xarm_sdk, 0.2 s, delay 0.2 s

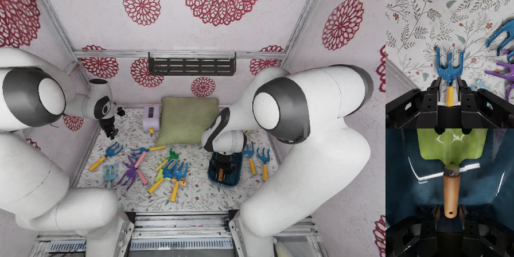R 222 -198 37, -46 7 -88, -24 -97 5, 32. L 426 401 129, -14 17 -97, -58 -81 -5, 23. Camera -129 -35 868, 63 -2 -78, -2 -100 1
right.set_servo_cartesian([222.0, -198.2, 37.4, 176.8, 27.9, -15.4])
right.set_gripper_position(321)
left.set_servo_cartesian([426.0, 400.7, 128.8, -176.8, 12.5, -34.9])
left.set_gripper_position(226)

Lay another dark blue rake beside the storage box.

right.set_servo_cartesian([230.9, -179.8, 107.3, 176.1, 24.2, -15.4])
right.set_gripper_position(402)
left.set_servo_cartesian([426.2, 400.8, 128.9, -176.8, 12.5, -34.9])
left.set_gripper_position(224)
